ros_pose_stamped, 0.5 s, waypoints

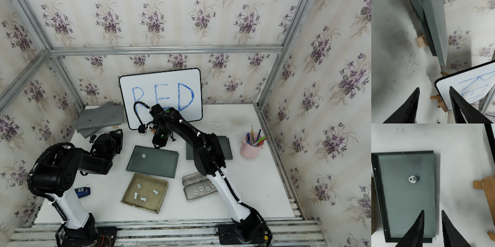R 401 62 64, 4 35 -93, 98 -19 -3, 28. L 451 258 82, 94 -5 -35, 33 -23 92, 50. Camera -146 -66 863, 65 -2 -76, -2 -100 0
right_pose: {position: {x: 0.4008, y: 0.0624, z: 0.0641}, orientation: {x: -0.760, y: -0.624, z: -0.130, w: 0.126}}
right_gripper: {position: 0.0278}
left_pose: {position: {x: 0.4513, y: 0.2584, z: 0.0816}, orientation: {x: 0.652, y: 0.498, z: 0.436, w: 0.369}}
left_gripper: {position: 0.0502}

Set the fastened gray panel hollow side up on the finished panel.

right_pose: {position: {x: 0.4026, y: 0.0642, z: 0.0666}, orientation: {x: -0.756, y: -0.627, z: -0.137, w: 0.127}}
right_gripper: {position: 0.0282}
left_pose: {position: {x: 0.4612, y: 0.2985, z: 0.1082}, orientation: {x: 0.498, y: 0.544, z: 0.520, w: 0.432}}
left_gripper: {position: 0.0505}
